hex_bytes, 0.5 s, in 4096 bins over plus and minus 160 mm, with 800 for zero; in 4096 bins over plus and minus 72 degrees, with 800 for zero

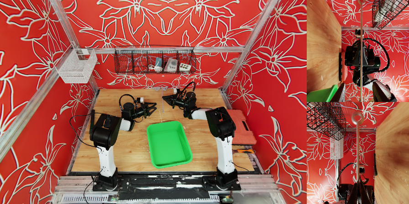R 70 693 623, -93 -1 37, -1 100 2, 3. L 3 700 552, 90 0 44, 0 -100 1, 38. Camera 873, -1 76 64, 100 1 0

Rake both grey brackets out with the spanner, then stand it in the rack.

7FD8017FD800800800FFF7F08559E88007F881898E
